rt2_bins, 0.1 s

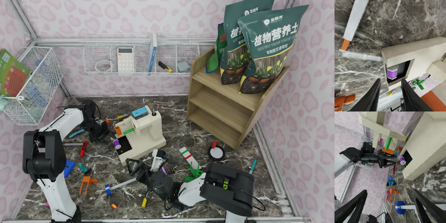R 222 85 129, 68 72 -15, 14 -32 -94, 94. L 375 226 73, 2 -43 -90, 45 -81 39, 40. Camera -122 -55 879, 64 0 -77, -1 -100 -1

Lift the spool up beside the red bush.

0 128 128 128 128 128 128 0 128 128 128 128 128 128 146
